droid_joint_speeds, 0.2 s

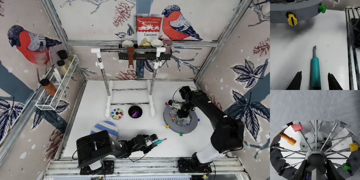R joints 10 95 79 -72 0 -47, 297 -257 129, 2 1 -100, 83 -55 1, 32. L joints -69 94 22 46 3 3, 135 -57 62, 28 -84 -46, -95 -31 -1, 43. Camera -93 87 894, 63 -2 -77, -1 -100 1

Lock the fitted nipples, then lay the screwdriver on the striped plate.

[-0.01, 0.00, 0.00, 0.00, 0.00, -0.27, 1.00, -0.08, 0.02, -0.05, 0.07, -0.09, -0.06, 0.56]
